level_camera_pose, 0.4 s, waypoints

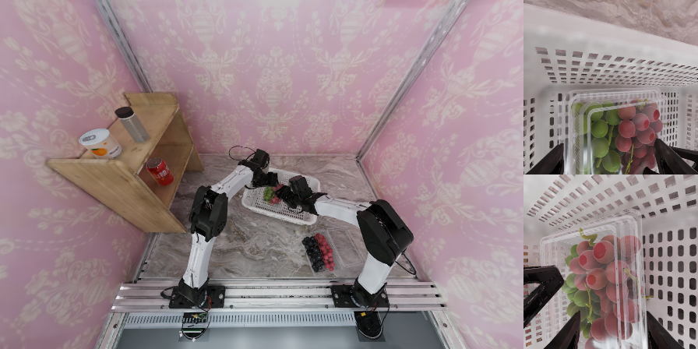R 100 728 459, -44 71 56, 73 64 -25, 59. L 42 706 519, 45 85 29, 89 -38 -25, 80. Camera 798, 0 77 63, 100 0 0
R525682365456571556573564475059 L511676380545585529589462475080

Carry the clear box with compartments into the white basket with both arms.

R524683365454571553573564477063 L502662375541587528590465475080
